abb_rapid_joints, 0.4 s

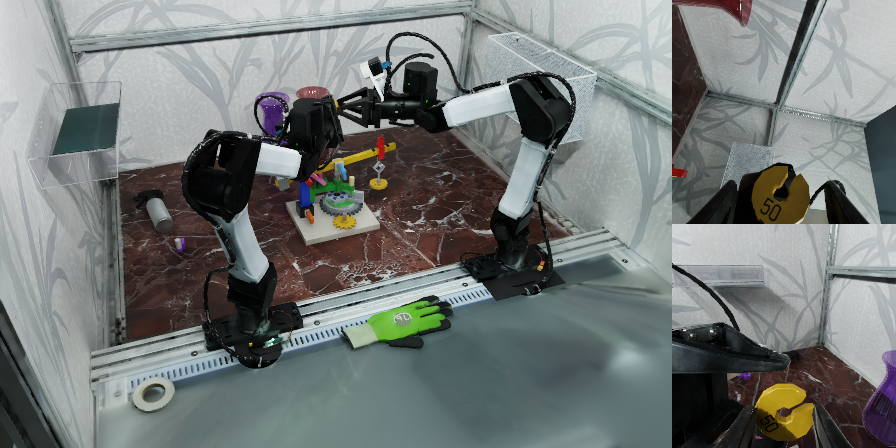R joints 28 84 53 31 -43 0, 330 -4 309, 34 94 0, 94 -34 0, 38. L joints -45 75 43 34 -12 -103, 327 22 305, 83 -56 4, 10 22 97, 58. Camera -805 397 861, 76 -26 -60, -32 -95 0
T_ROB_R: MoveAbsJ [28.3,83.9,53.4,31.0,-42.6,0.0], vmax, fine, tool0;
T_ROB_R: g_MoveTo 37.6;
T_ROB_L: MoveAbsJ [-44.8,74.7,43.0,34.4,-11.5,-103.3], vmax, fine, tool0;
T_ROB_L: g_MoveTo 58.4;

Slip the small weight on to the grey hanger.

T_ROB_R: g_MoveTo 0.0;
T_ROB_L: MoveAbsJ [-44.6,75.1,42.9,36.3,-11.4,-102.0], vmax, fine, tool0;
T_ROB_L: g_MoveTo 57.9;
